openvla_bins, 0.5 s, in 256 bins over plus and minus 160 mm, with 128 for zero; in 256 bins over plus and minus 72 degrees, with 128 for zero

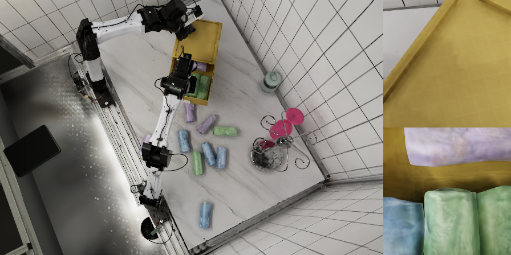R -27 -191 1254, 9 -21 97, 98 18 -5, 46. L 4 -422 1286, 64 -9 77, 38 90 -21, 0. Camera 1391, 0 -23 -97

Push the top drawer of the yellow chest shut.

124 140 64 162 136 126 129 128 128 128 128 128 128 0
